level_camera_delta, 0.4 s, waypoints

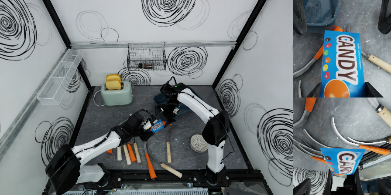R 87 698 408, -40 88 -26, 55 0 -84, 89. L 23 739 366, 63 67 40, 54 -1 -84, 56. Camera 883, 0 76 65, 100 0 0

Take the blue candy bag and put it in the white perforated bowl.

R496517498500500500500 L500501500500500500460
